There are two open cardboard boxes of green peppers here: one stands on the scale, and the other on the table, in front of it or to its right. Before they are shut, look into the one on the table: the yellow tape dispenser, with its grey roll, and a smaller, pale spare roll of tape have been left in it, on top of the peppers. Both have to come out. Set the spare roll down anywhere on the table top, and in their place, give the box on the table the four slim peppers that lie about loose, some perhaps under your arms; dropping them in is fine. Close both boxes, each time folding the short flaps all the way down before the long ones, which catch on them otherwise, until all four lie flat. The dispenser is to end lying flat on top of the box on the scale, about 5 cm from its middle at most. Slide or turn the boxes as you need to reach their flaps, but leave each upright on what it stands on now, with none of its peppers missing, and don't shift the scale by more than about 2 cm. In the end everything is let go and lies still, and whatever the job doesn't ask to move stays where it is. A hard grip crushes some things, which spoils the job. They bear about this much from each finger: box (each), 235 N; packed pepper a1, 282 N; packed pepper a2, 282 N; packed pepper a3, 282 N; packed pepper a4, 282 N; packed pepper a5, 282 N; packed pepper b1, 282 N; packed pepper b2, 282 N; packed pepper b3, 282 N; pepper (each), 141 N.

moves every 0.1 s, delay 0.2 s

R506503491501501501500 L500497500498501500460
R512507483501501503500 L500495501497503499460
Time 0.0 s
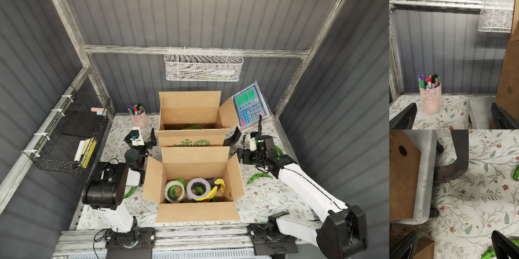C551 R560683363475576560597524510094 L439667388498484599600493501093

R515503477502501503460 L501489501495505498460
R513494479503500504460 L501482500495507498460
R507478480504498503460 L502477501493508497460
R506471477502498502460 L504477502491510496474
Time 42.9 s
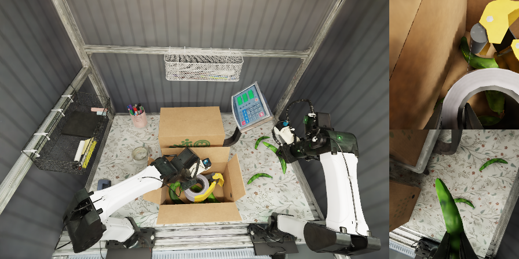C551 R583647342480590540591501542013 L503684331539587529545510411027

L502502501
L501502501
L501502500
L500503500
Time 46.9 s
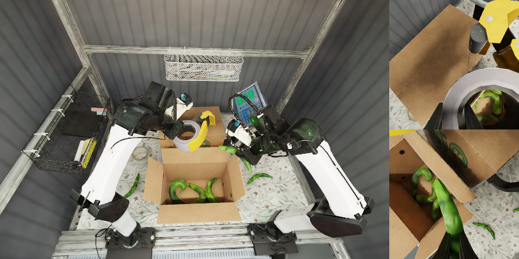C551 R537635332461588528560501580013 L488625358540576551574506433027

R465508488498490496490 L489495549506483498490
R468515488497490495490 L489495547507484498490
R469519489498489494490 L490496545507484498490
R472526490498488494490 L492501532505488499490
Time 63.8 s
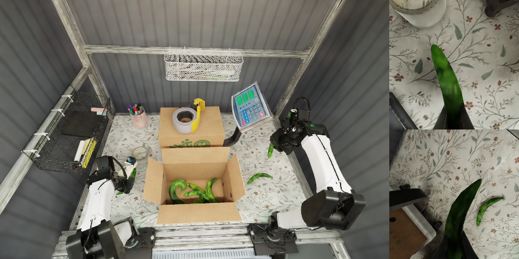C551 R591665366488590542567538437013 L428703333514592537595499469013

R466477475499501507490
R466474477500501507490
R466472479500501506490
R466472480500501505490
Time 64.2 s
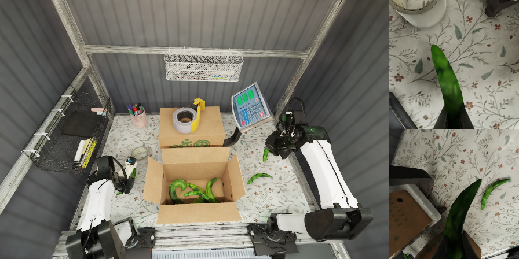C551 R580659358483590541567541438013 L428703333514592537595499469013

R467473480500501505490
R469475480500502504490
R470475481500503504490
R470474482500503504490
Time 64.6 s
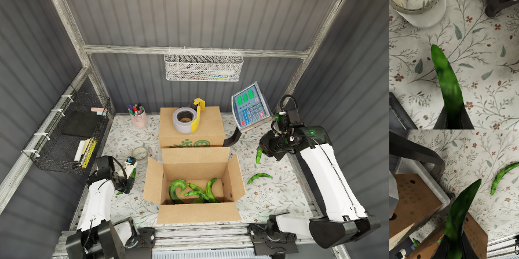C551 R568651352476588541567545441013 L428703333514592537595499469013

R470475483500504504490
R470477484499504503490
R469480485499504503490
R468482487498504502490
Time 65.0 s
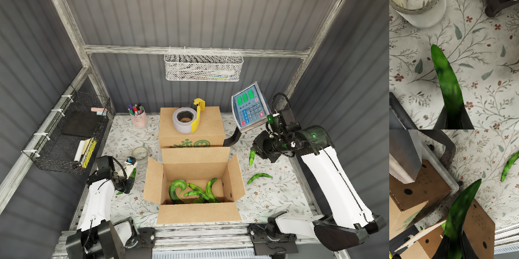C551 R557642345471586542566550444013 L428703333514592537595499469013

R468484487498504502490
R468484487499505502490
R468488487499505501490
R468490486498506501490
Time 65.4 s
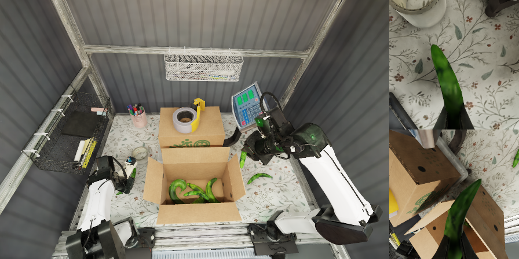C551 R545636339467585541565552445013 L428703333514592537595499469013

R467495487497506500490
R466499486497506500490
R467507486495507499490
R468514486494507498490
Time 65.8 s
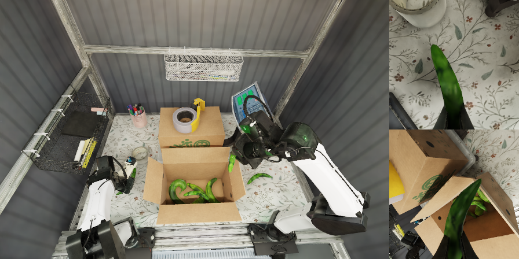C551 R533632333464585539565553445013 L428703333514592537595499469013

R471522488492508496490
R472528489490508495490
R476534492488509493490
R478539494487508491490
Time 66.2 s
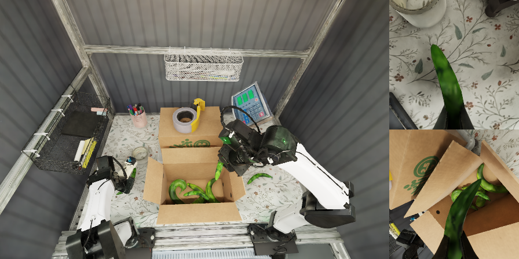C551 R523637328467588534564547439013 L428703333514592537595499469013

R481541496486507490490
R483538496486505491490
R487533496488504492490
R492523496491503495490
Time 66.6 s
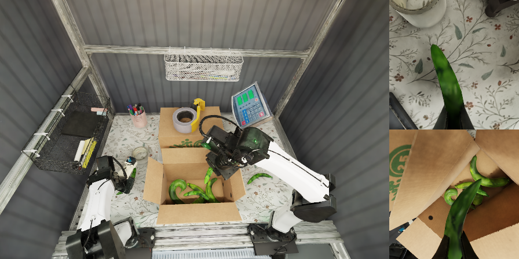C551 R516648327476594525563535430013 L428703333514592537595499469013

R494520497492503495490
R494518499493502495490
R494519501493502495490
R494519501494502495490
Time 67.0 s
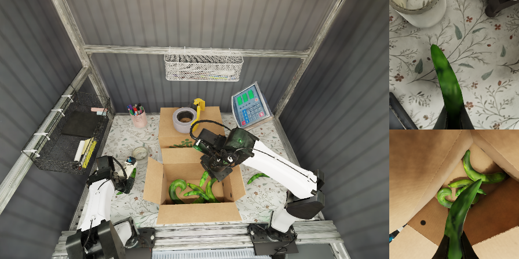C551 R514654326480596518563527427013 L428703333514592537595499469013

R495516500494502496490
R495515500495502496490
R496516500494502495490
R495517501495502495490
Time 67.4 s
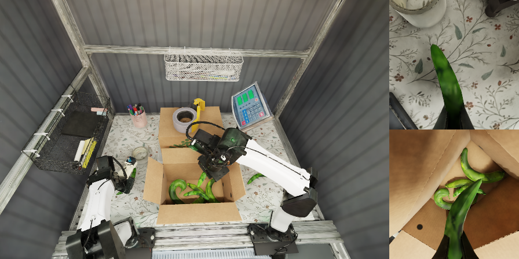C551 R512657327482597514562522425013 L428703333514592537595499469013

R496514500496502496540
R497509500497502497540
R499507500497502497532
R499507499497501497500
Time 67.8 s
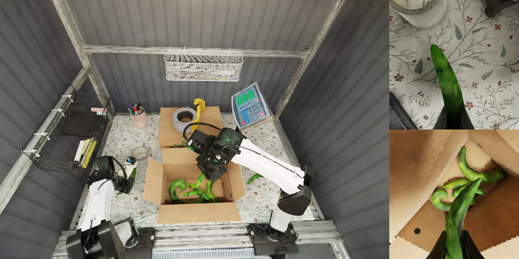C551 R511660327484598512562519424036 L428703333514592537595499469013

R499507499498501497500
R499507499498501497500
R500506499498501497500
R500504499
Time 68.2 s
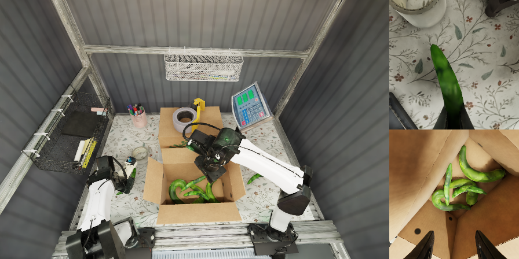C551 R511661327484598511562518423053 L428703333514592537595499469013

hold
R501498499
R501497499
hold
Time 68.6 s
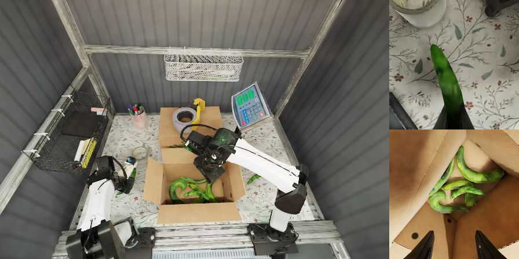C551 R511662327487599510561516423053 L428703333514592537595499469013

hold
hold
hold
R505490504504500503500 L503489502501501501490
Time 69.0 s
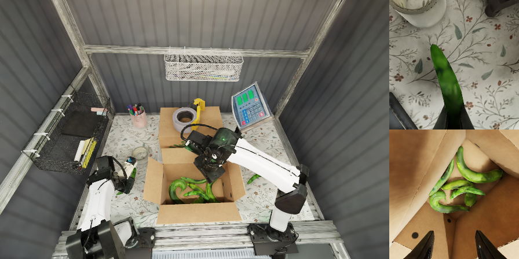C551 R511662327487599509561515422053 L428703333514592537595499469013

R511480507507500505500 L506479504
R522465512512501508500 L510461507503504501490
R533452518517502510500 L512446511504505501490
R543446521520502510500 L513437510504505501490
R548447522521502509500 L515435506502506500490
R543460519518501506500 L515442501500505500490
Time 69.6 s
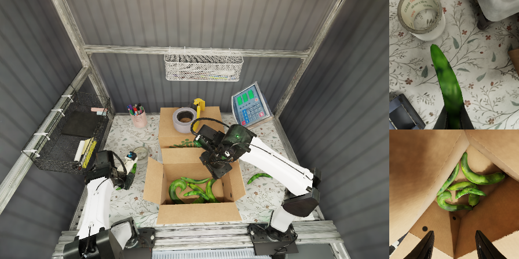C551 R517653330480596518557526422053 L430692336514590541594502465013

R536471516515501503500 L514450498499505499490
R529480514512500501500 L513459497497505498490
R527488512510500499500 L513461496497505498490
R529492512508501498500 L515459497498506498490
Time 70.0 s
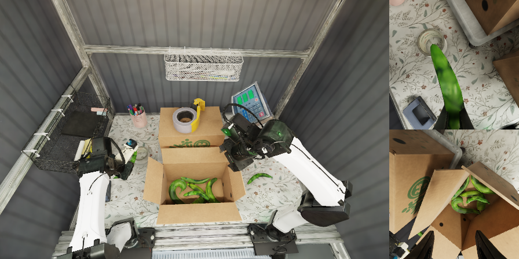C551 R530639334473590533551543425053 L434672339515588546591506459013

R530493510508501497500 L517458497499507498490
R531497509507501496500 L520459496499508498490
R532503508506501495500 L523460494499509498490
R529506508505501495500 L523466493499508498490
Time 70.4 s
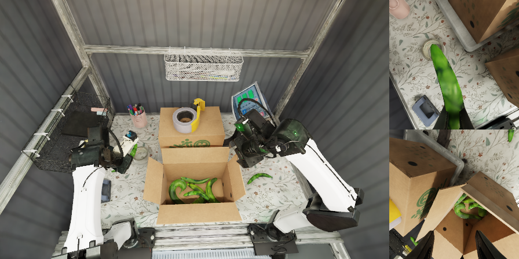C551 R539636337474589538549546426053 L436659339517587546589506455013

R528512508504502494500 L527468490498509498490
R527516509504502494500 L531471488498509498490
R521515509504501495500 L526478490497507498490
R521517510504502494500 L526483490497507498490
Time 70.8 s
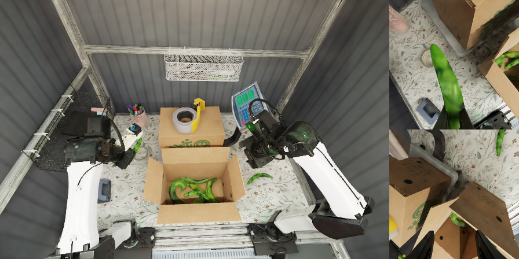C551 R548640338480590539548544424053 L443647338522586546584507447013

R521520512505502494500 L528486490496507499490
R524528512504503493500 L535488490496509500490
R525531513503503492500 L537489490497509500490
R522530513503503492500 L536495491497508501490
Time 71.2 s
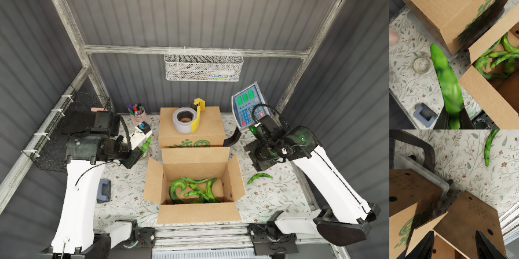C551 R556648338488592537547538421053 L453641335529586542578505437013

R521531514504503492500 L536499492497507501490
R521532514504503492500 L537503494497507502490
R522533513504503492500 L536505495497507502490
R522532514503503492500 L536508497498506502490
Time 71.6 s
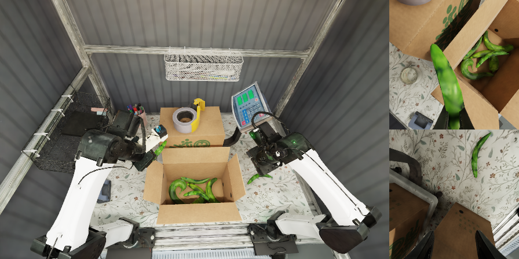C551 R563660339497594533546531417053 L466640330534588534568503426013

R522533514503503492500 L536510499499506501490
R521533515503503492500 L535515499500507501490
R521534515503503492500 L534521500499507501490
R521534515503502491500 L534524500499507501490
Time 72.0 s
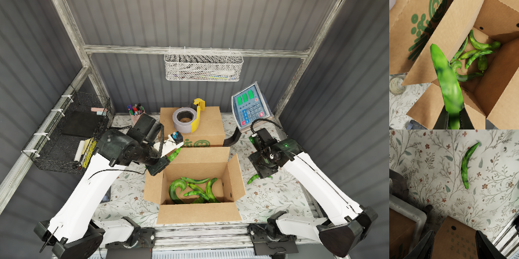C551 R570672340506595529544524413053 L478643326536589527558501419013

R522535516502502491500 L534525500500508501490
R522536516501503490500 L534526500501508500490
R522537517501503490500 L533527500501509500490
R520535517501502490500 L532526500501508500490
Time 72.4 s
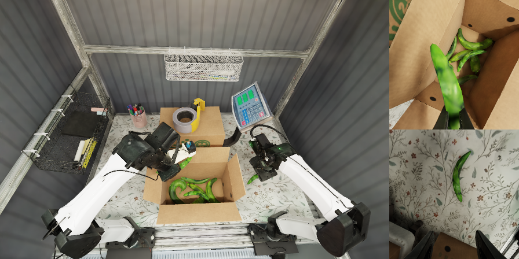C551 R577683342514596526541518411053 L487651322536591520549499413013

R519531516501502491500 L529522501501507499490
R517525515502502492500 L526518501502506499490
R513516512502501494500 L519511503502503498490
R511513510502500495500 L513505503502502498540
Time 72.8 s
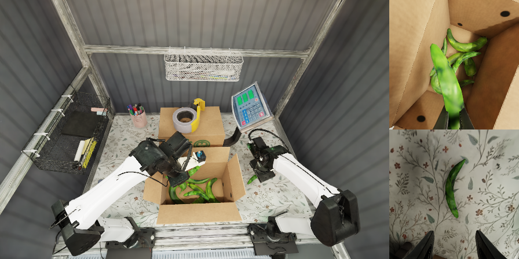C551 R582695345522595521538512408053 L494660320537592515541498409013

R511512509502500495500 L509501504501500499540
R511513507501500494500 L507500503501500499531
R511513506500500494500 L506501502
R510512506500500494500 L506501502
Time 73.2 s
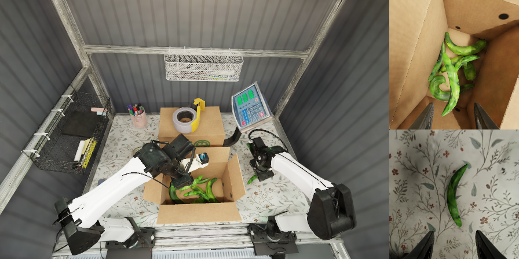C551 R584698347524595521536511407053 L497661320538591515539499408051

R511511505500500495500 L505501502
R511511504500500495500 L503501501
R511511503500500495500
R509508503500499495500
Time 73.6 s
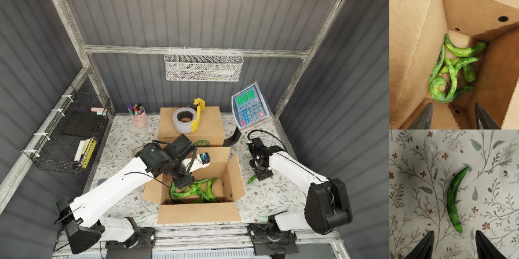C551 R585701349526595519535509407053 L498662321539591515539499408053

R507506502501499495500
R507504501501499496500
R507503500501499496500
R506503500501499496500
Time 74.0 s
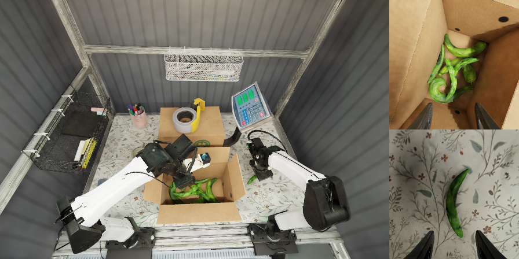C551 R586703349527594519535508407053 L498662321539591515539499408053

R506503499500499496500
R505503500500499497500
R504501501
R502501501
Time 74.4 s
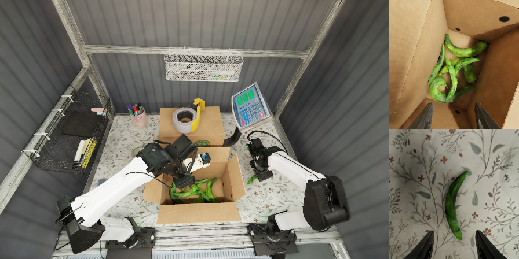C551 R587703349529594519535508407053 L498662321538591515539499408053

hold
hold
hold
hold
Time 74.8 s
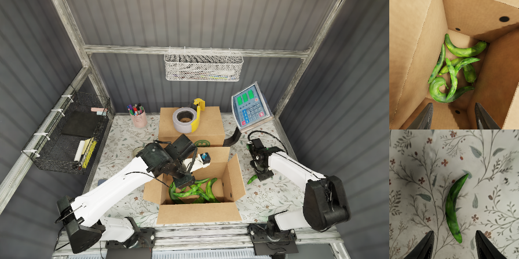C551 R587704350530593520536508407053 L498662321538591515539499408053

R502510503499501500500
R504518508497502499500
R506527512496503498500
R506530516497503498500
R504527515
R502525512
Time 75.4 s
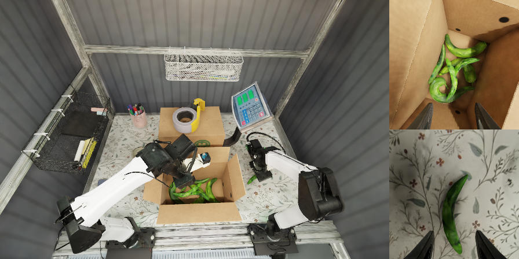C551 R589710351532594513534502406053 L498662321539591515539499408053

R501519509503500501500
R500516507
R500512507
R499510506
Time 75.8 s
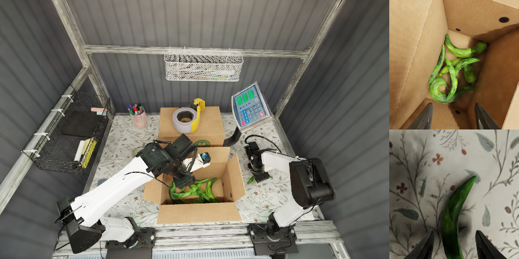C551 R590719353533594512533500406053 L498662321539591515539499408053

R499507504502500500460
R499503504501501500460
R500502500500501500464
R499502500499501501484
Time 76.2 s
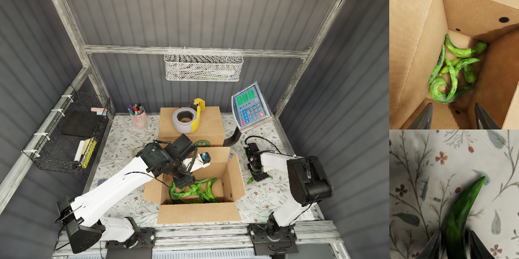C551 R590721354533593514533502406026 L498662321539591515539499408053

R499502499499500501487
R499502499499500501487
R499502499499501501487
R499494498500500501490
R500485496
R501472494501500502490
R501459492
